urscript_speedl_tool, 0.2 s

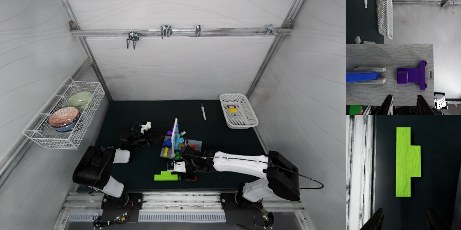R 33 785 251, -48 87 0, 0 0 100, 52. L -72 674 422, 96 0 30, 0 -100 -1, 32. Camera 862, -1 76 65, 100 1 0

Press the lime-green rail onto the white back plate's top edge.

speedl(in_tool([-0.007, -0.008, 0.105, 0.04, 0.05, 0.00]), a=5) # right
rq_move(114) # right
speedl(in_tool([0.000, 0.000, 0.000, 0.00, 0.00, 0.00]), a=5) # left
rq_move(168) # left
